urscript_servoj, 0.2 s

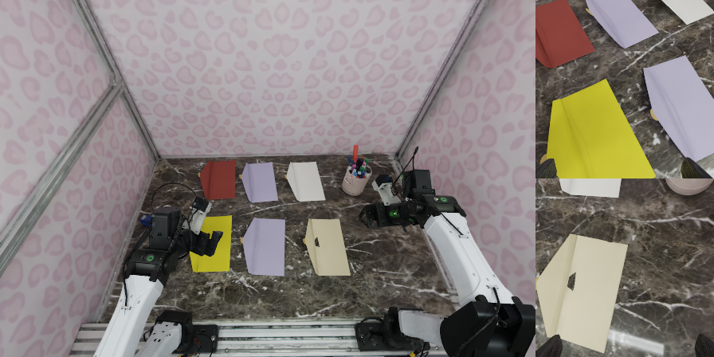R joints -4 72 66 -58 -16 -10, 299 -280 193, 44 24 -87, 21 -97 -16, 90. L joints -6 47 44 -40 14 14, 258 238 198, 67 -32 -67, -43 -90 0, 89. Camera -114 55 890, 63 0 -77, -1 -100 0
servoj([-0.0729, 1.2544, 1.1537, -1.0048, -0.2730, -0.1733]) # right
rq_move(1) # right
servoj([-0.1069, 0.8202, 0.7751, -0.7049, 0.2424, 0.2435]) # left
rq_move(4) # left

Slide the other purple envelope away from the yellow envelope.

halt
